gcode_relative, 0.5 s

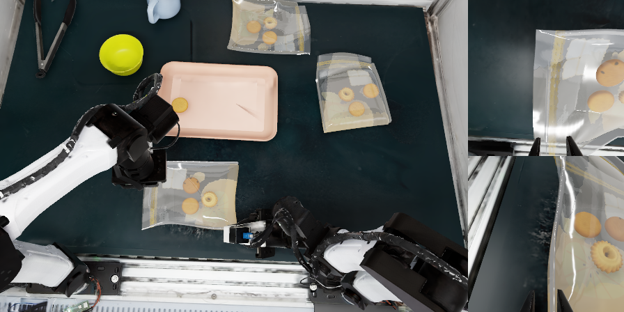R 110 -36 24, 9 85 -52, 98 3 20, 16. L 196 148 108, -7 0 -100, 11 -99 -1, 20. Camera -23 -38 918, 33 1 -94, 3 -100 0

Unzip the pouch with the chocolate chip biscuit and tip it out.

T1 G91 G1 X-2.8 Y-2.6 Z-7.6 A0.0 B0.0 C0.3 S15.9
T2 G91 G1 X0.0 Y0.0 Z0.0 A0.0 B0.0 C0.0 S20.1
